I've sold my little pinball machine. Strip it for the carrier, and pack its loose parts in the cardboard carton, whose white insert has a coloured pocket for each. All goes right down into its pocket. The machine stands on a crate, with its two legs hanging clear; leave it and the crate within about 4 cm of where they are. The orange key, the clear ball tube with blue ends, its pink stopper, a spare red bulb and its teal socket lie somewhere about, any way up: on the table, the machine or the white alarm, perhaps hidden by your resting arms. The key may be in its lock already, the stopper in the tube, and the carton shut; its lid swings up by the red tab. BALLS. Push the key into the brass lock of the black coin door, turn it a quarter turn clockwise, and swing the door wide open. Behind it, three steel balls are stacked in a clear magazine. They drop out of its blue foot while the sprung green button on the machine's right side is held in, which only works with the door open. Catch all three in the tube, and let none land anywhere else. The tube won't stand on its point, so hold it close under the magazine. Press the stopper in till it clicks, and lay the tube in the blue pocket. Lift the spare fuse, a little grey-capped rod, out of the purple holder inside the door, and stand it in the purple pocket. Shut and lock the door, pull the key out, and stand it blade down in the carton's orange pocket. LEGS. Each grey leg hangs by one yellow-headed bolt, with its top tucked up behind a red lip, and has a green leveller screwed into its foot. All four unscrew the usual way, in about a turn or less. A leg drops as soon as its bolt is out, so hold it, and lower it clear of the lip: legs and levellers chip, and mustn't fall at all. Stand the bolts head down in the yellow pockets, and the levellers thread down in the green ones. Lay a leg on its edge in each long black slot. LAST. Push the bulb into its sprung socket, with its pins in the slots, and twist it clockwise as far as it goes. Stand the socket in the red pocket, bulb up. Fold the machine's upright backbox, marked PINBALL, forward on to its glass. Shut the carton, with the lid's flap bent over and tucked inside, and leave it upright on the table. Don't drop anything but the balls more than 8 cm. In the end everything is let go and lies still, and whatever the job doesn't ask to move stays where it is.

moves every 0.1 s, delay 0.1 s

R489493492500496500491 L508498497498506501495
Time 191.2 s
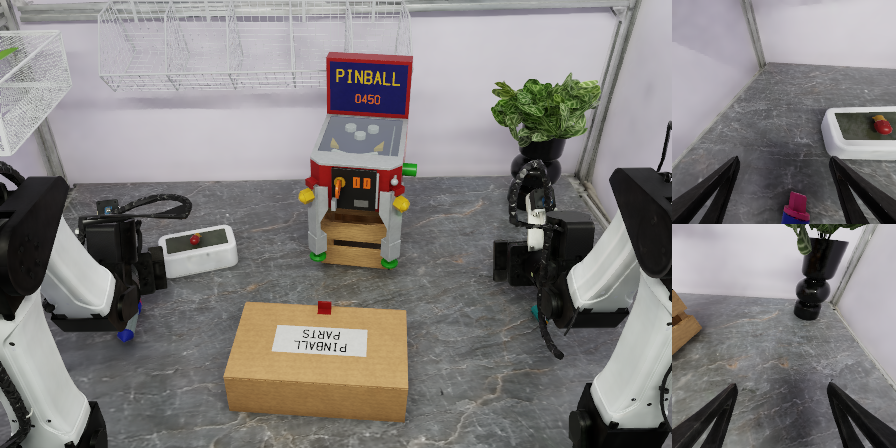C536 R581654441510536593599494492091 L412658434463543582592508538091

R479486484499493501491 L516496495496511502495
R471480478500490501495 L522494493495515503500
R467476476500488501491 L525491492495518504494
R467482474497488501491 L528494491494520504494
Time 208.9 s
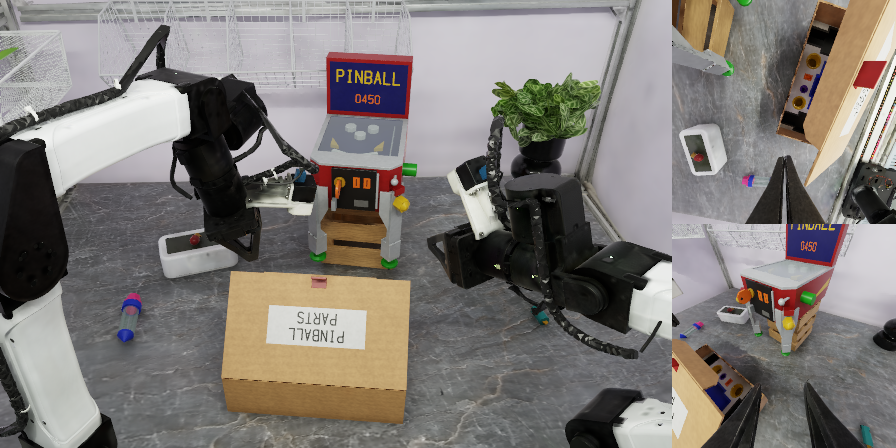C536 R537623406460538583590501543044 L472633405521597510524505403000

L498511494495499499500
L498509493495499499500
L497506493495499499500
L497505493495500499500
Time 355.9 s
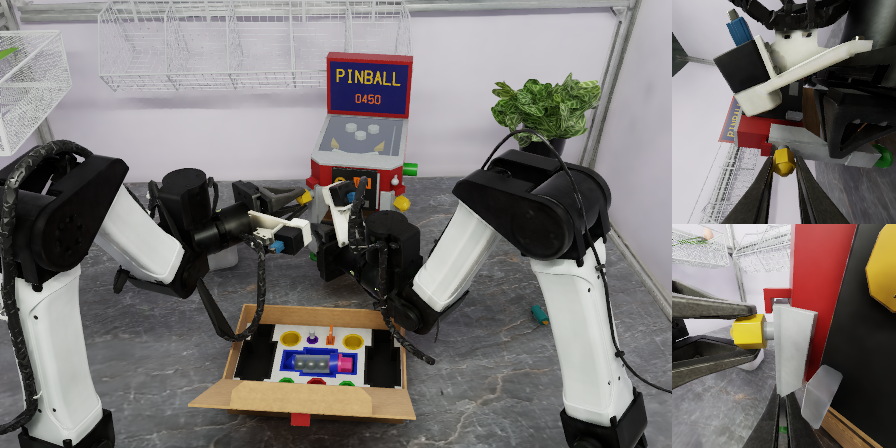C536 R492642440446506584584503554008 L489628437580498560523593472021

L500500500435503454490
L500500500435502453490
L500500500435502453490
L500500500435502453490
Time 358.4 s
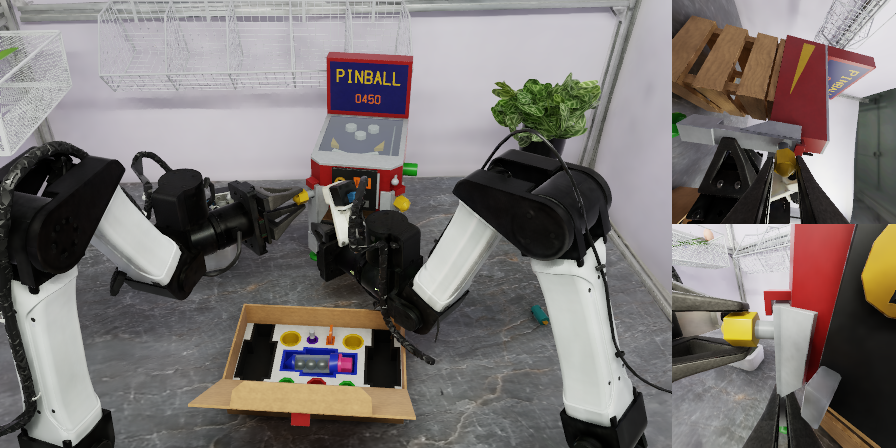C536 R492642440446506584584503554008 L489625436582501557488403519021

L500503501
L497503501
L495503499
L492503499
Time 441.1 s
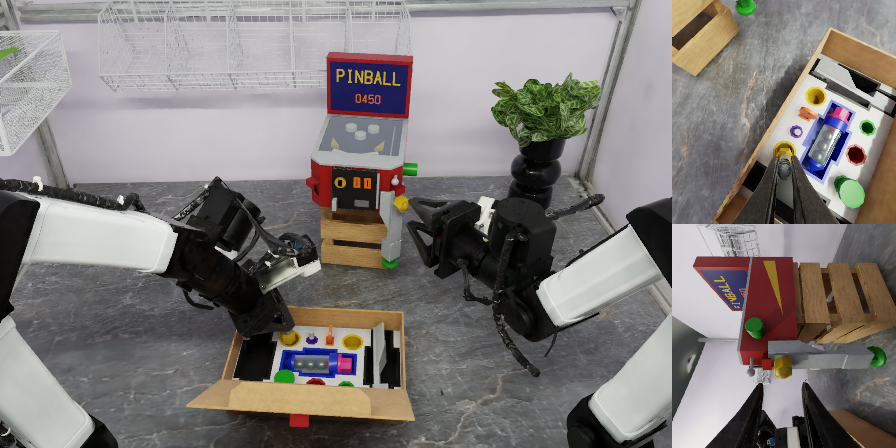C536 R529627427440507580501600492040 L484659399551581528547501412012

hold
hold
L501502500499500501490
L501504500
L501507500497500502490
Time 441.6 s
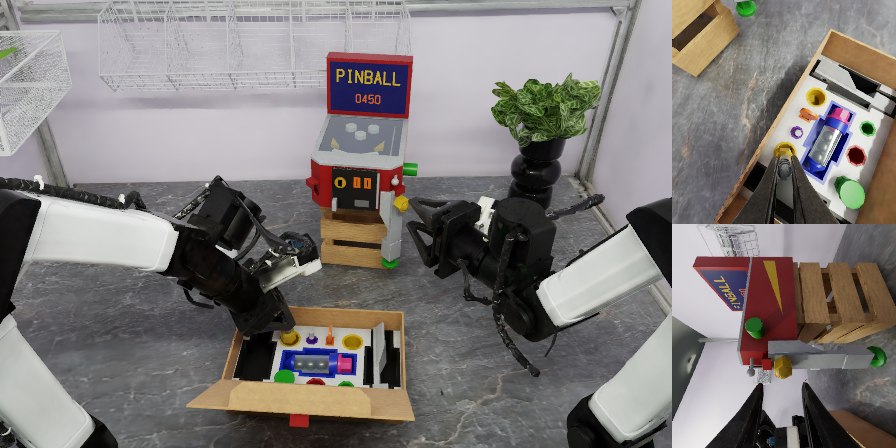C536 R529627427440507580501600492040 L484659399551581528547501412012

L501508499497500502490
L501510498
L501512497
L501510497500501501490
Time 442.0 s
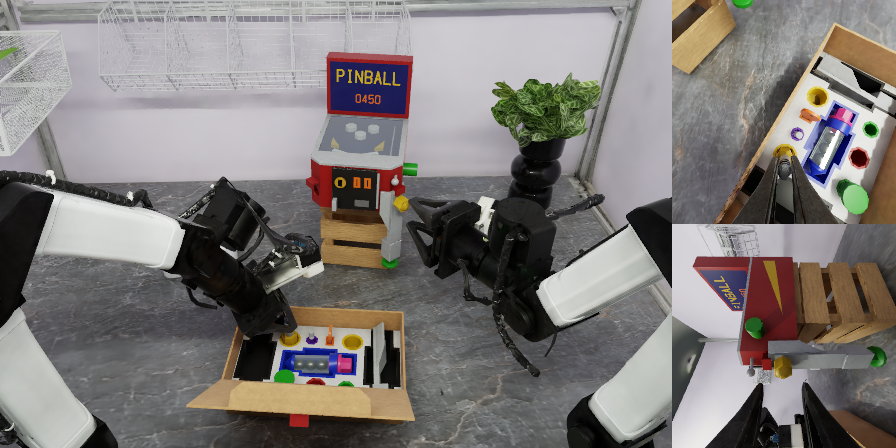C536 R529627427440507580501600492040 L485661399550583526547499412012

L501511498
L500512498
L500514497
L500512497
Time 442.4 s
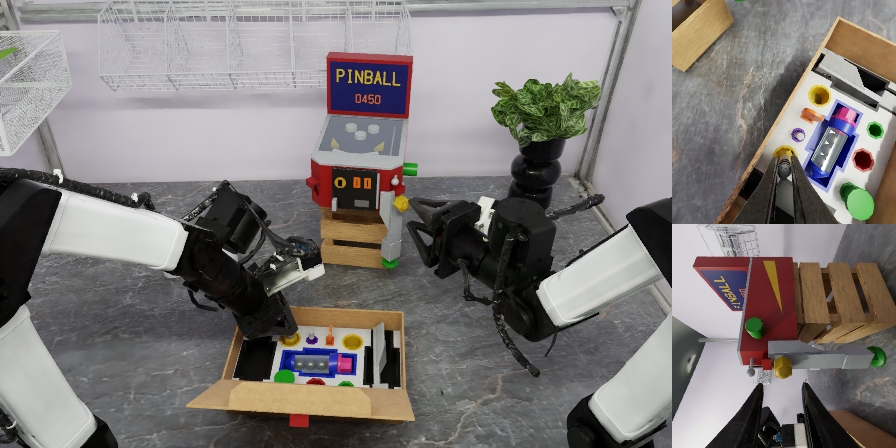C536 R529627427440507580501600492040 L485663400550583525547499412012

L500509497
L500506497
L500506497
L500506498
L499506498
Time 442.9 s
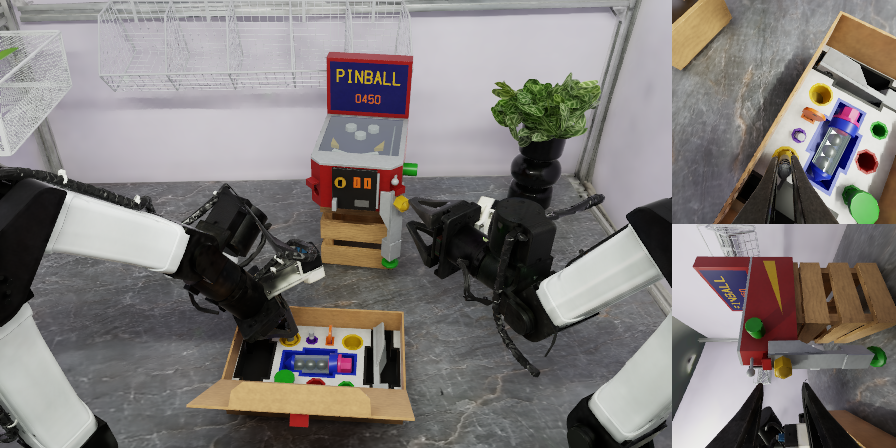C536 R529627427440507580501600492040 L485664400550583526547499412012

L500500500500500500490
hold
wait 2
L500500500500500500514
L500500500500500500509
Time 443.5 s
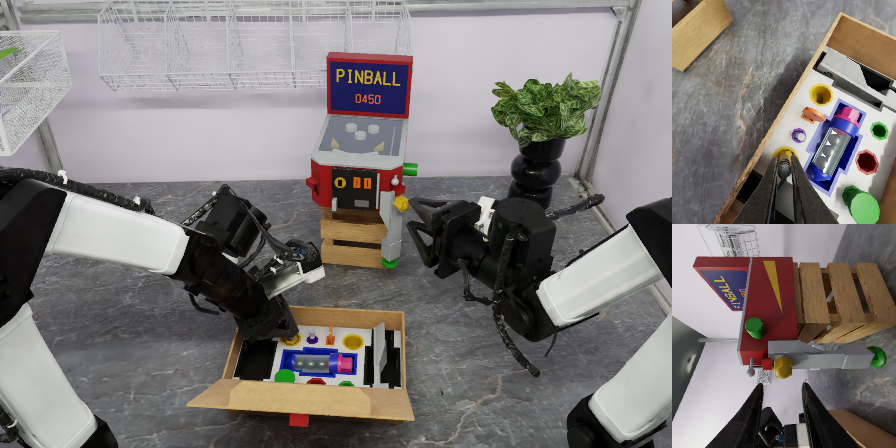C536 R529627427440507580501600492040 L485664400551582526547499412012

L500500500500500500507
hold
hold
hold
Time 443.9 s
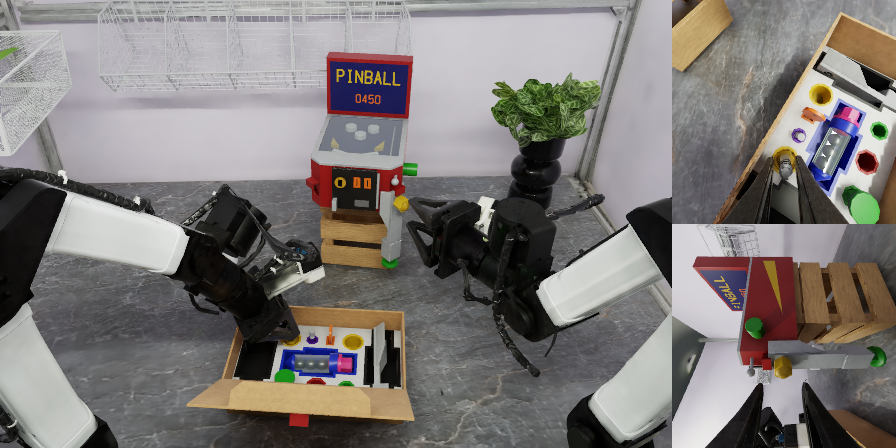C536 R529627427440507580501600492040 L485664400551582526547499412021

hold
L499481500
L498463501
L507454506504499494500
L516452510508498488500
L521469512509497483500
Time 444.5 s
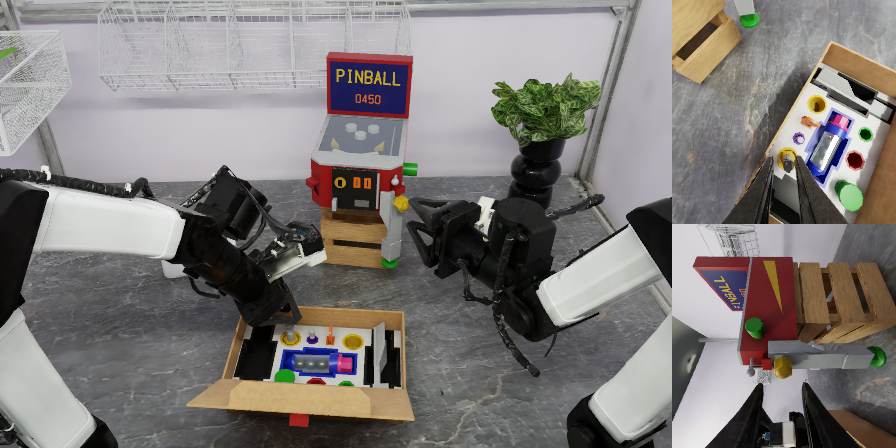C536 R529627427440507580501600492040 L486655402552580528547501412021

L526479518510496479500
L532482521512496475506
L535482523513496473506
L537480526514496471507
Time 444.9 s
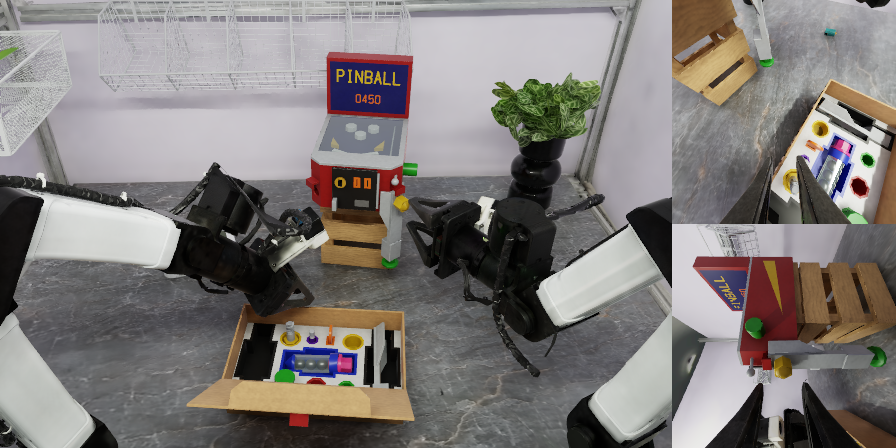C536 R529627427440507580501600492040 L492652407562568538551502414024

L537476527516496470500
L537472528517496470505
L537468528518496469500
L535465528519495468505
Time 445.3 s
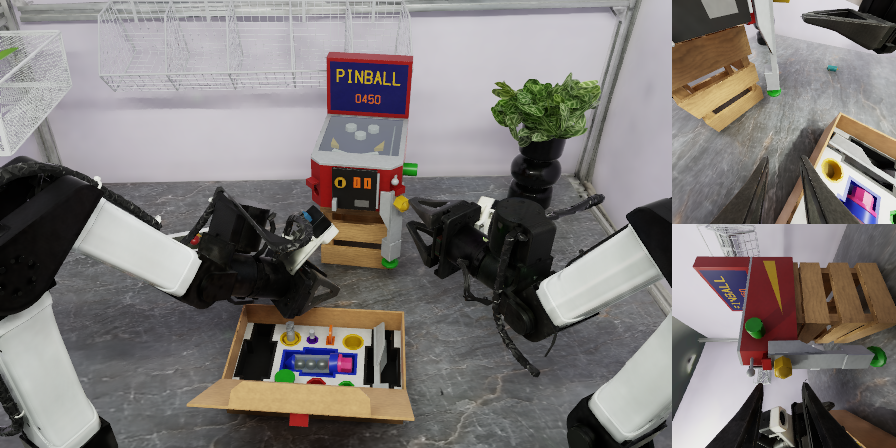C536 R529627427440507580501600492040 L503653415574546549556499417032

L532465526519495469500
L522466519516495475500
L518465517513496480500
L516464516511497484500
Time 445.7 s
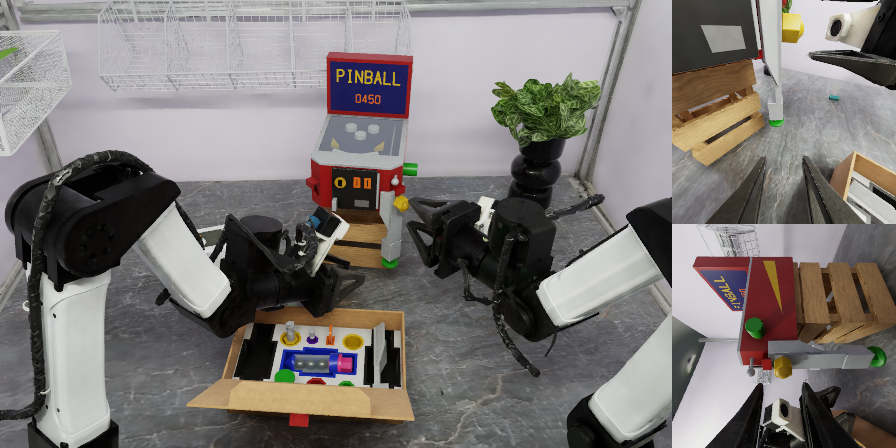C536 R529627427440507580501600492040 L510652421579527555558497419035

L517470516509497487500
L515478513507498489500
L513484510505498491500
L510486509504498493500
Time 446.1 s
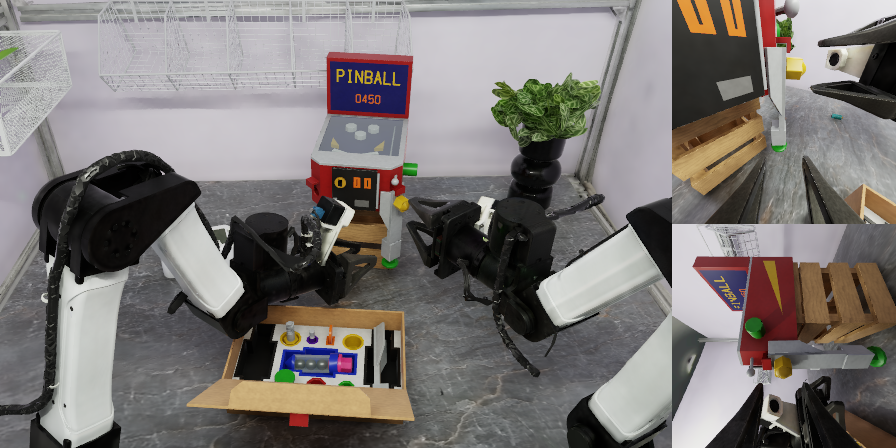C536 R529627427440507580501600492040 L515647425580515558559497419035

L510486509504498493500
L510486509504499493500
L510488508504499493500
L508489506503499495500
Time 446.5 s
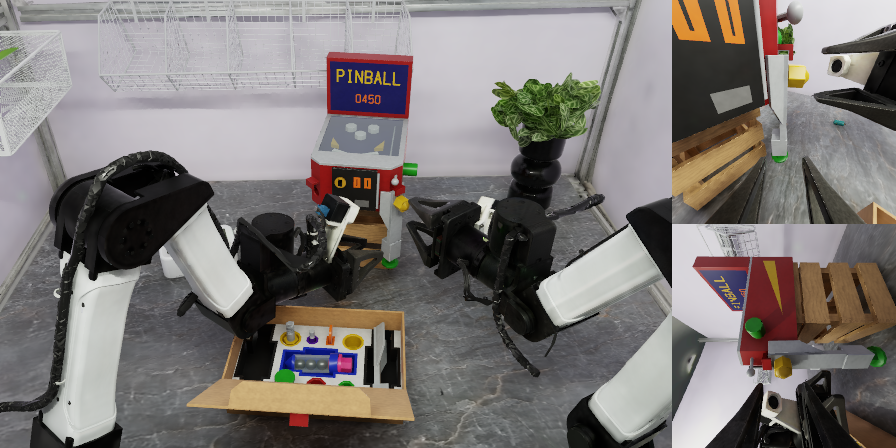C536 R529627427440507580501600492040 L518646427580511559560497420035

L506489503502499495500
L504488502502499496500
L503489502502499496500
L503490502502499496500
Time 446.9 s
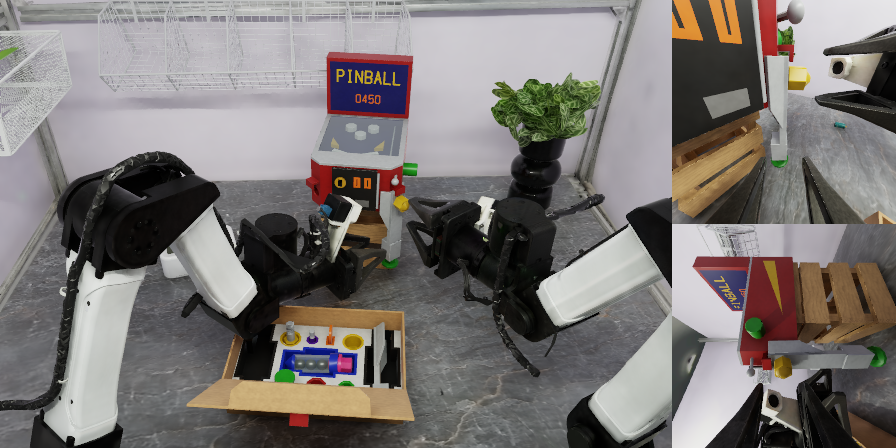C536 R529627427440507580501600492040 L518646428580510559560497420035

L503490502502499496500
L503491502501499497500
L502495502
L501498501
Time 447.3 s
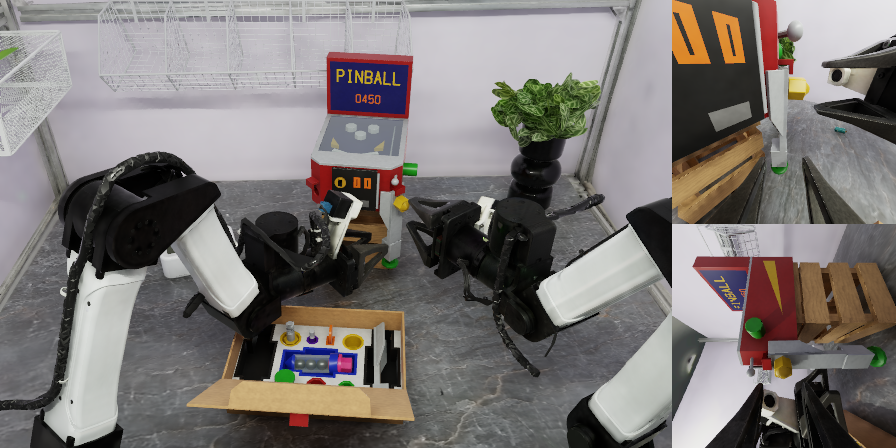C536 R529627427440507580501600492040 L519643428580507560560496420035

hold
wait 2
R501501503501501499500 L502501501
R501501506503501498500 L505501503
R501500507503501498500 L506502504
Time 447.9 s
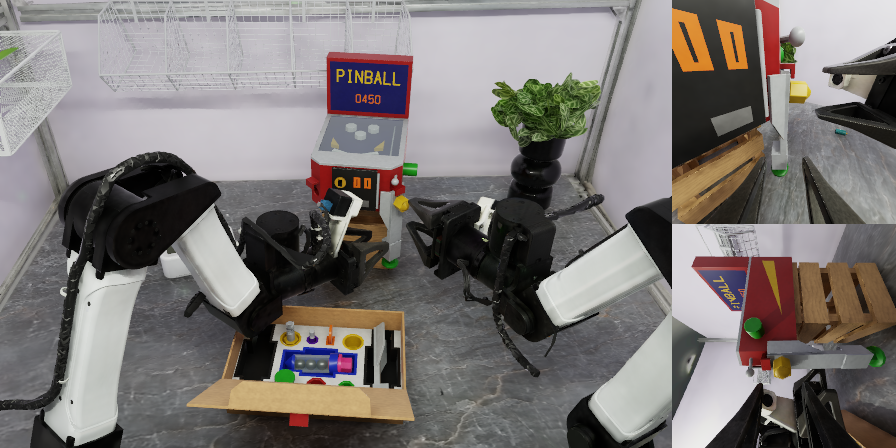C536 R529628427440507580501600491040 L519643429580507560561496421035

R499496507505501498500 L506504504
R497491506506500499500 L506506504
R497491506506500499500 L505506503499501501500
R497492506505501499500 L506506504
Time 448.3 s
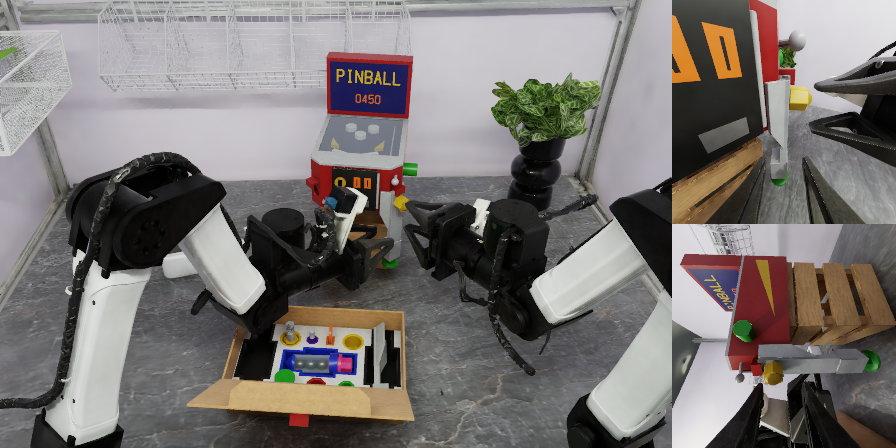C536 R528630429440508580503600492040 L522642430580505560560496420035

R497492507505501499500 L506506504
R497492506504501500500 L506505504
R497493506504501500500 L507506504
R497493506503501500500 L507508504498500503500
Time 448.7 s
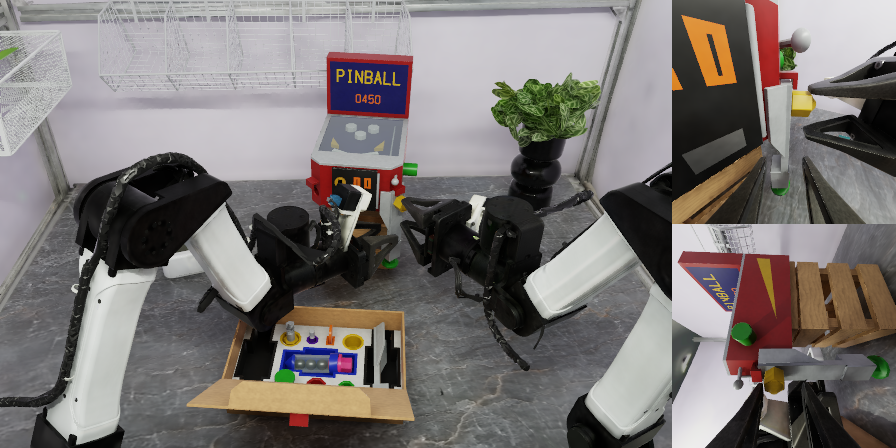C536 R527630430440508580503600493040 L523641432580504560560497420035

R497493506503501500500 L506509503498500503500
R499493505503501500500 L506510503498500503500
R500495503 L506510504498500503500
R501496502 L506510504497500503500
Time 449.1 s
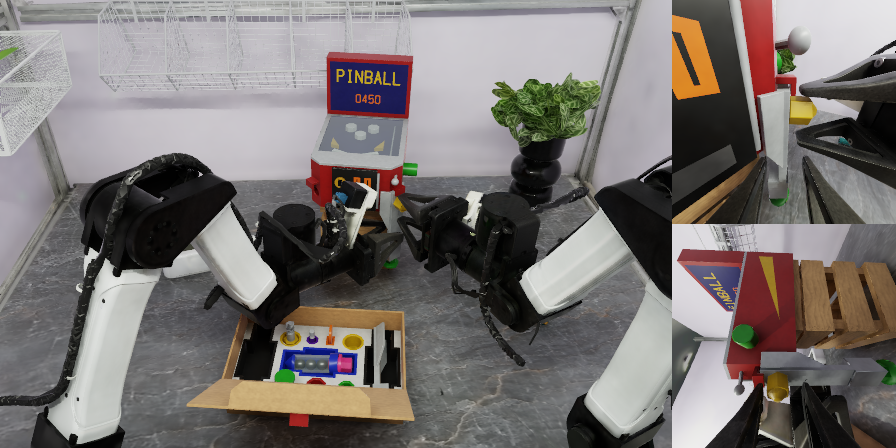C536 R526629432440507580503600494040 L526641433580503560560497420035

R501496502 L504510503497500503500
R501496502 L501509501498500503500
R501496502 L500510500498500503500
R501497501 L500510500498500503500
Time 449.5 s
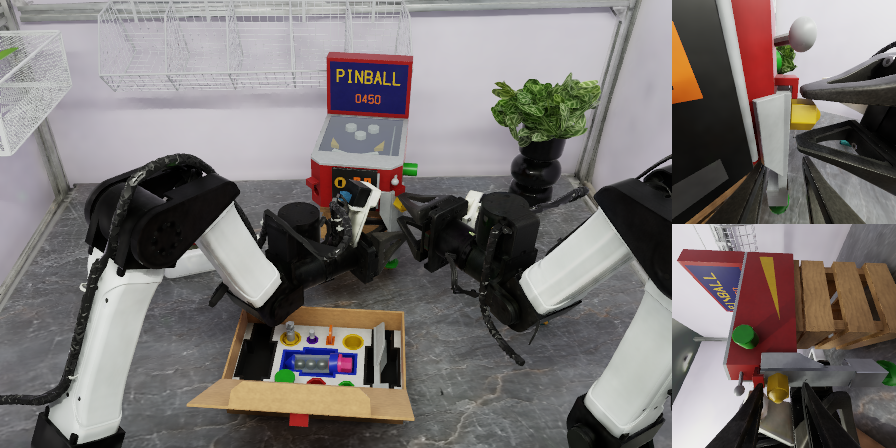C536 R526628432440507580503600494040 L527641434580504560560497420035

R500498501 L500510500498500503500
L500509500498500503500
L500506500
L500502500
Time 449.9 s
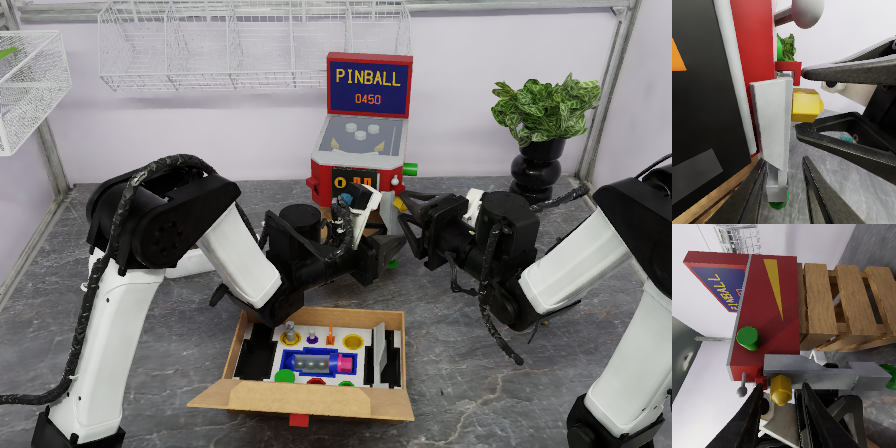C536 R526628432441505580503600496040 L527644434580507560560496420035

hold
hold
hold
L500498500
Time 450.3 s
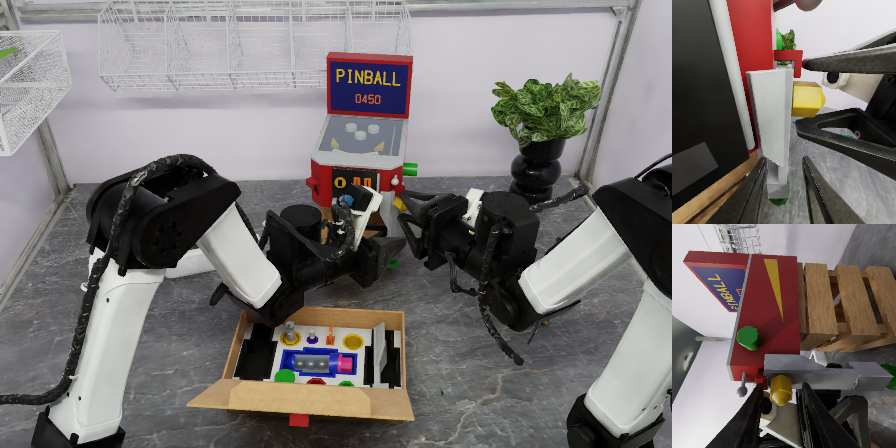C536 R526628432441505580503600496040 L527644434580508560560496420035

L500498500
L500498500
L500498500
L500498500
L500498500
hold
hold
hold
L500498500
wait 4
R500500500500500500470 L500498500500500499465
R501500500500500500470 L500498500500500499465
R500500500500500500484 L500499499500501499486
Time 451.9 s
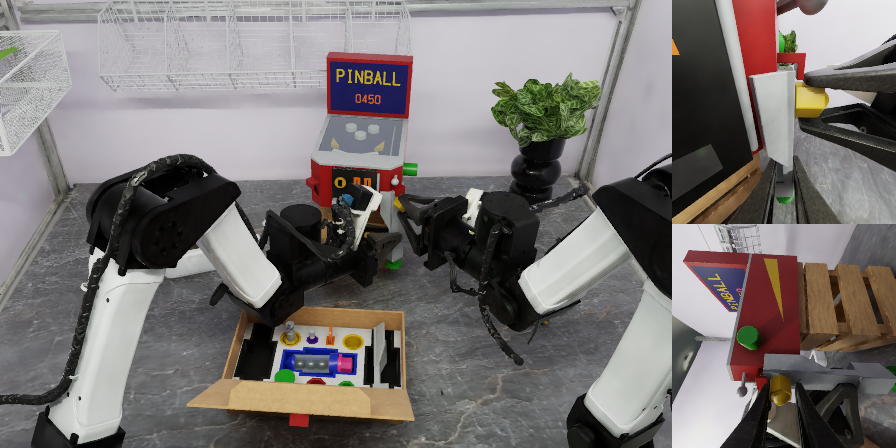C536 R526628432441505580503600496023 L526644434579507561561497421011

R500500500500500500492 L500500499500501499493
R500500500500500500492 L500500499500501499493
R500500500500500500492 L500500499500501500493
R500500500
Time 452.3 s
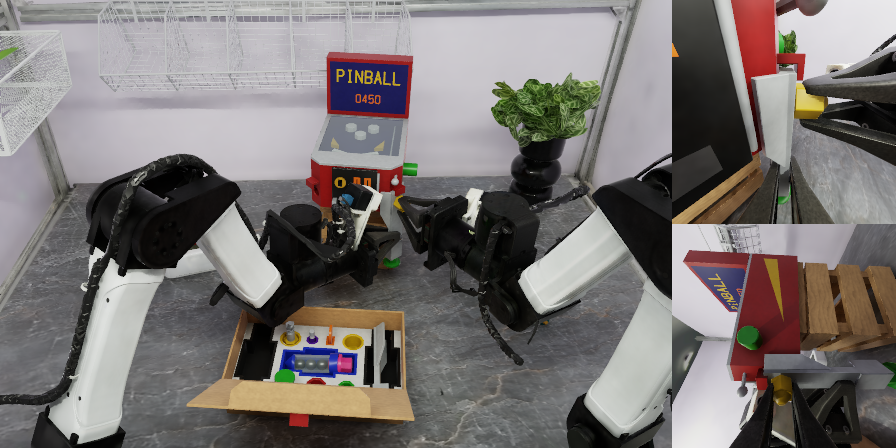C536 R526628432441505580503600496019 L526644434579507561561497421008

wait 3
R501500499513501481490
R501500499527501463490
R501500499538502448490
R501501499544502439490
R501501498546503435490
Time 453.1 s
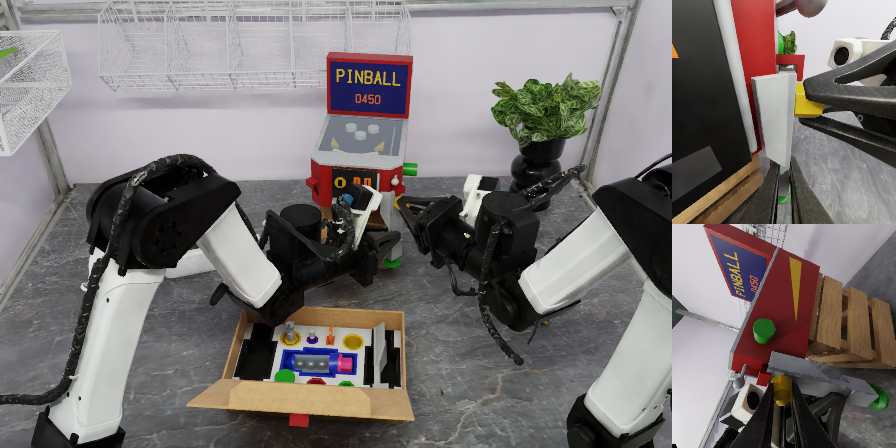C536 R526627432443504582540589523019 L526644434580507560561497420008

R501501498548503433490
R502501498548503432490
R502501498549503432490
R502501498549503432490
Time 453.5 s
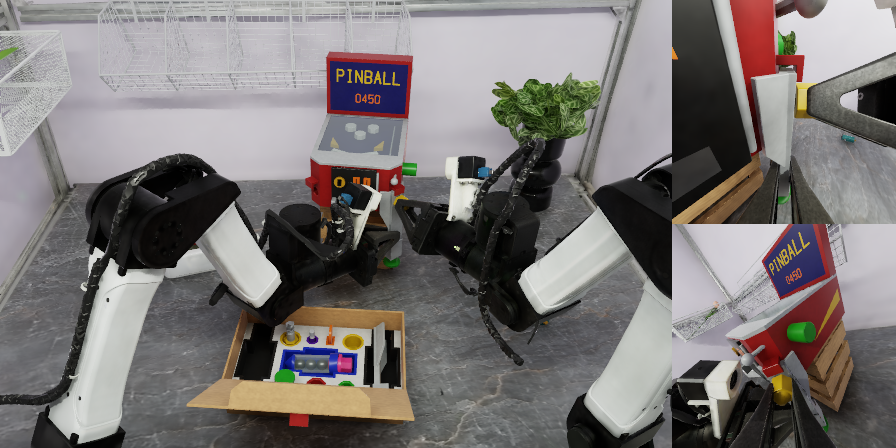C536 R526626432445502584577540550019 L526644434580507560561497420008

R502501498549503432490
R502501498549503432490
R502501497548503432490
R502501497548503432490
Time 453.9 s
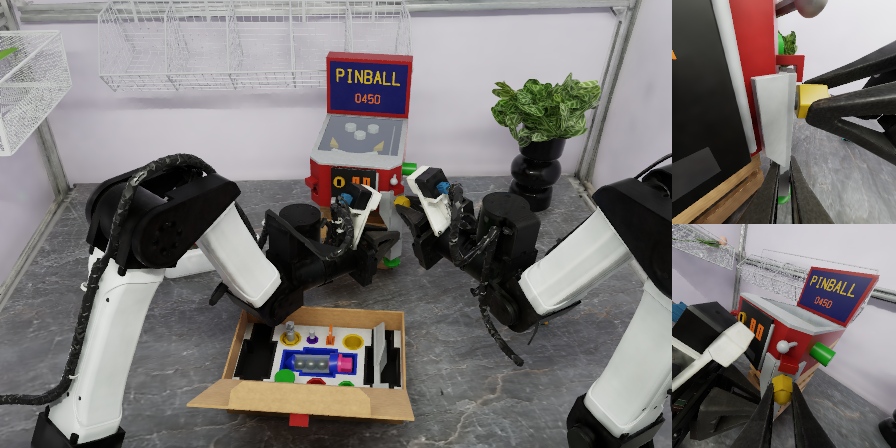C536 R526626432445497584578462549019 L526644434579507560561497421008

R502501497548503432490
R502501497548503432490
R502501497548503432490
R502501498548503433490
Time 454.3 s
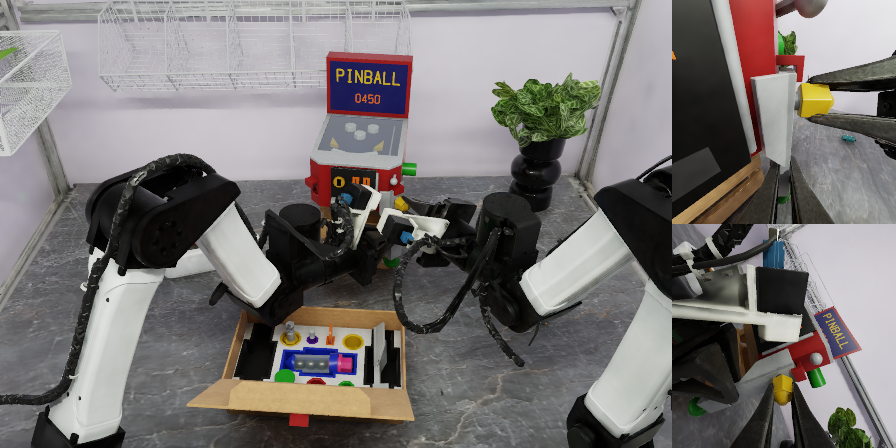C536 R525626431442493581526404510019 L526644434579507560561497421008

R502501498548503433490
R502501498534502451523
R502501498521501469523
R502501498510501484517
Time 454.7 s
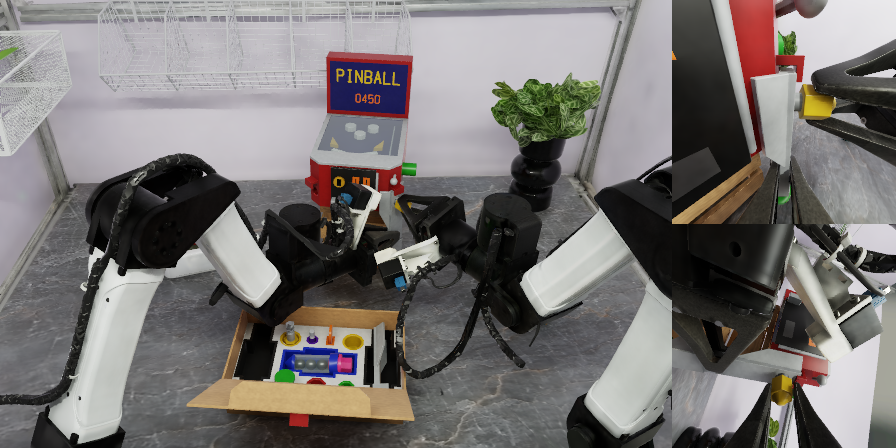C536 R525627431440493579478406475032 L526644434579507560561497421008

R502501498505500492500
R502501498502500496500
R502500498
R502501498487499517500
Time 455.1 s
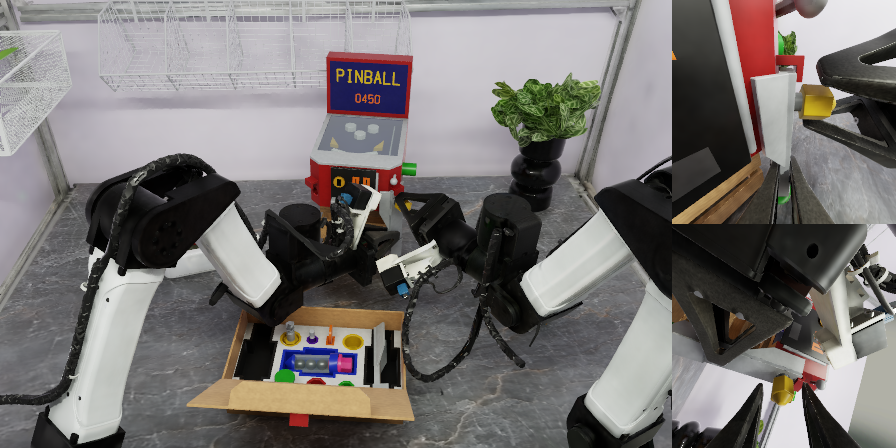C536 R525627430439493579469410468040 L526644434579507560561497421008

R502501498474498535500
R501501498463498551500
R501502498457497558500
R501502498454497562500
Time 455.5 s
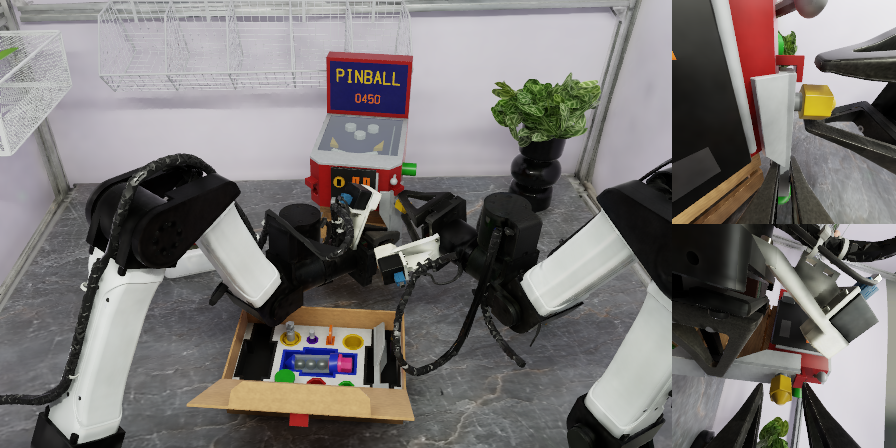C536 R525626430441493580496401488040 L526644434580507560561497421008

R501502499453497564500
R501502498452497565500
R501501498452497566500
R501502498451497566500
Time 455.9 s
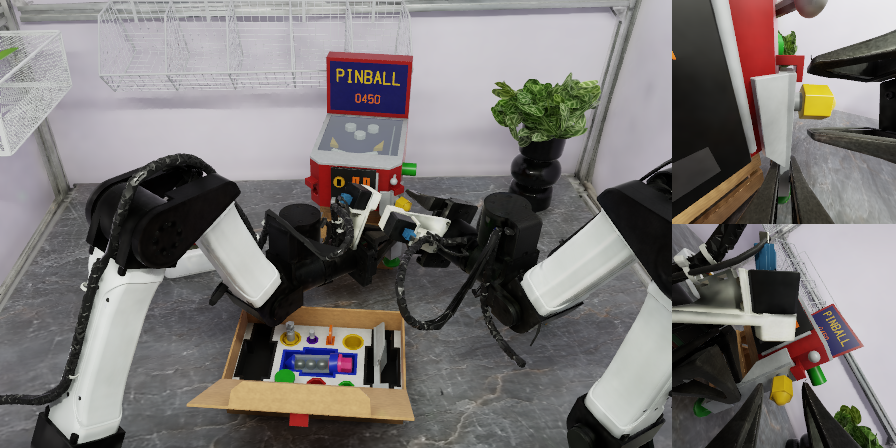C536 R526626431444495583556424533040 L526644434580507560561497421008

R501502499451497566500
R501502498451497566500
R501501498452497566500
R501501498452497566500
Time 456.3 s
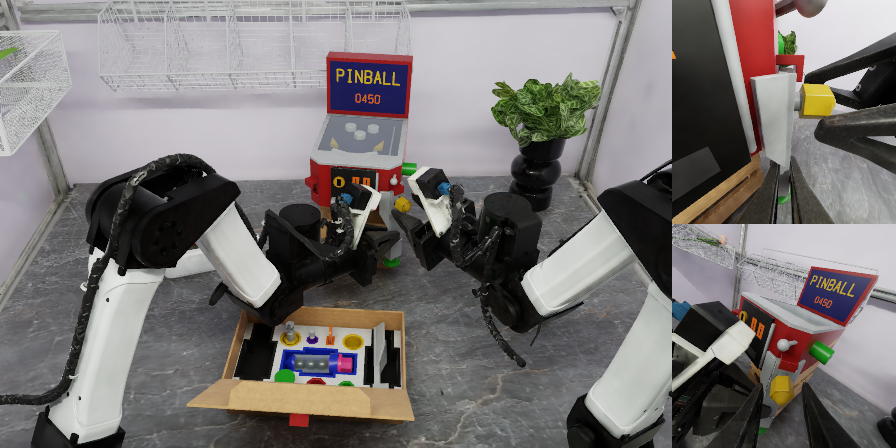C536 R526626431446498584582480553040 L526644434579507560561497421008

R501501499452497566500
R501501499452497566500
R501501498452497566500
R501501498452497566500
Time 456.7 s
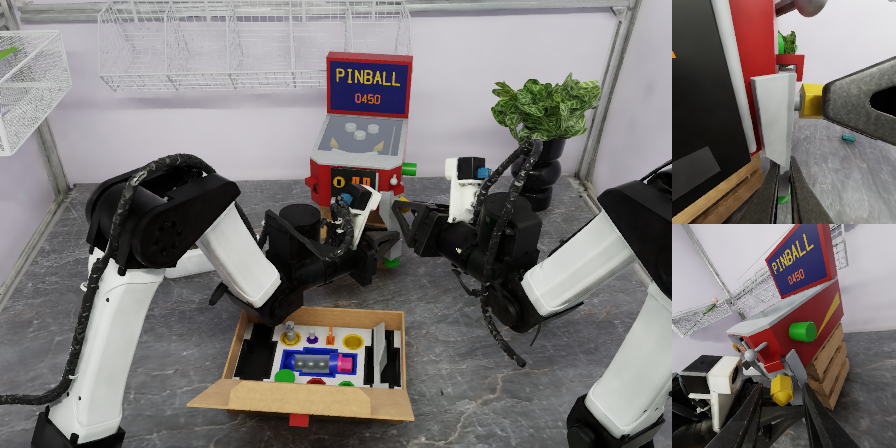C536 R527627431445503583567560543040 L526644434579507560561497421008

R501501498452497566500
R501501498452497566500
R501501498452497565500
R501501498453497565500
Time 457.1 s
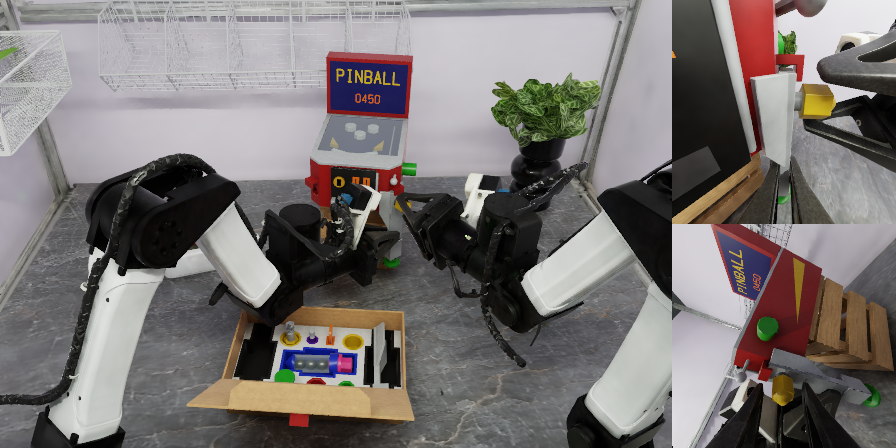C536 R527627431442505581524597511040 L526644434579507560561497421008

R501501498453497565500
R501501499465498548500
R501501499478499531500
R500501499488499516500
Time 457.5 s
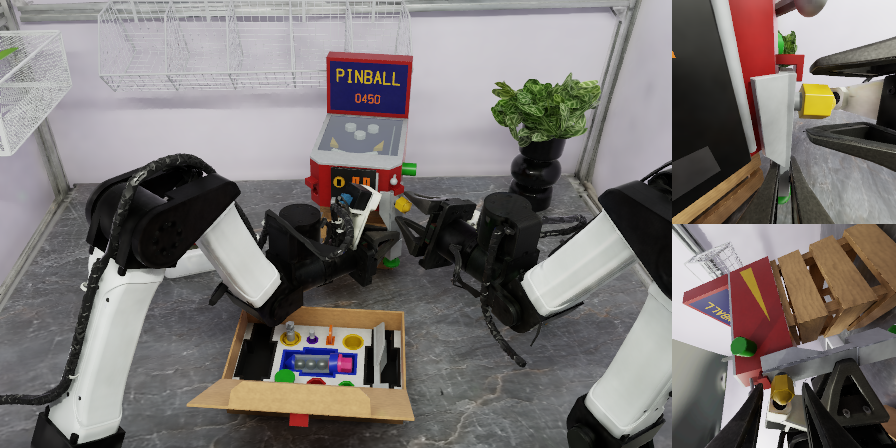C536 R526628431439505579469590470040 L526644434579507560561497421008

R501501499494499509500
R501501499496500505500
R500501499498500503500
R501501499
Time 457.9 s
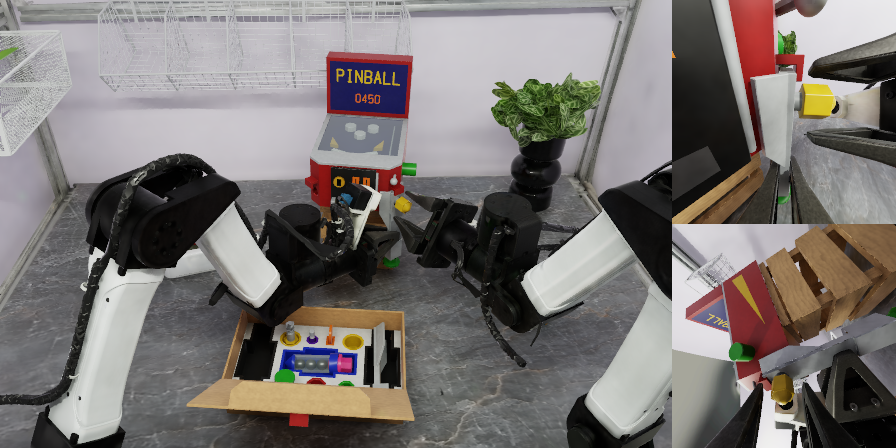C536 R526628431438505579463586466040 L526644434579507560561497421008

R501501499
hold
hold
hold
